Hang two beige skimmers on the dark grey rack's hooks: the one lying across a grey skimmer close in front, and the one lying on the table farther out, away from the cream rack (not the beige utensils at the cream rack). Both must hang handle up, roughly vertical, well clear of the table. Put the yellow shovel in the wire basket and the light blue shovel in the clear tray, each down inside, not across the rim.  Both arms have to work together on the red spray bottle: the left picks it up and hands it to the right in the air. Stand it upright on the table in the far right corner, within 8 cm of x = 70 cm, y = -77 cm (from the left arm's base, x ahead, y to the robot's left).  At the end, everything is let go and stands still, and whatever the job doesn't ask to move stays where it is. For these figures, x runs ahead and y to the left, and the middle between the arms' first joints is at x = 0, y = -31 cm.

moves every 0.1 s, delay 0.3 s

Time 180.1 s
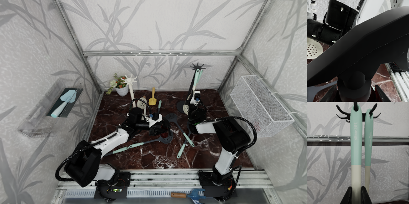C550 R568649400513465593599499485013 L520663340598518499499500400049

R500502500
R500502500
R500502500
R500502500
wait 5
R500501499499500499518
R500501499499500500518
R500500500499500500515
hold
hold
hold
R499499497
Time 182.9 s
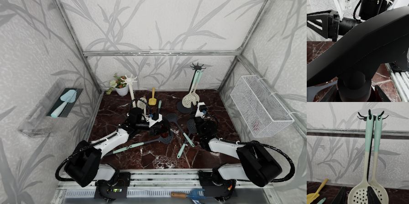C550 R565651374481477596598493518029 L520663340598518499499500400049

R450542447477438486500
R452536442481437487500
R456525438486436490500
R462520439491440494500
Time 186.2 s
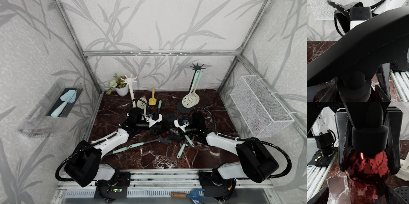C550 R519674336401514495495502600077 L520663340598519498499500400049

R497493512503506502500
R499495510503505502500
R499497508502505501500
R500497507502504501500
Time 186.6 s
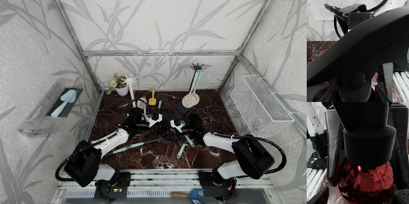C550 R516674337401514497497502600077 L520663340598519498498500400049

R500498507502504501500
R500498506502504501500
R500499504501503500500
R501501502
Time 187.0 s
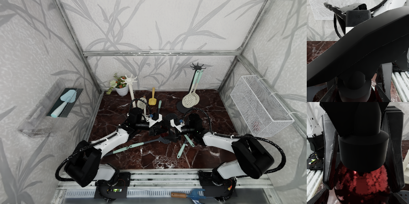C550 R515674338401514498499501600077 L520663340598519498498500400049

hold
hold
hold
R501501499
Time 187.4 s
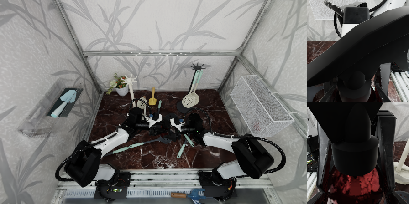C550 R515673339401513501501500600077 L520663340598519498498500400049

R501501498
hold
hold
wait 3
R500499499501499500460
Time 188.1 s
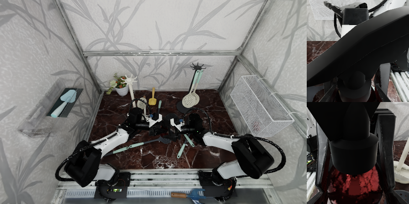C550 R515674339401514501501500600077 L520663340598519498498500400049

R500499499501499500460
R500499500501499500460
R500499499501499501460
R500499499501499501460
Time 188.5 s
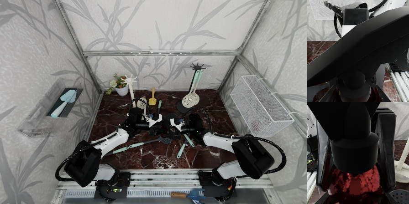C550 R515674339401514502502501600050 L520663340598519498498499400049

R500499499501499501460
hold
hold
hold
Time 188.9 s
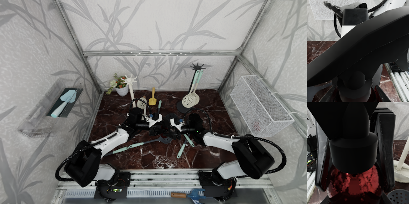C550 R515674339401514502502501600050 L520663340598519498498499400049

hold
L500500501500499500521
L500500501500499500521
L499500501500500500520
R499500502
R499501503 L499502499
R500502504 L500502498
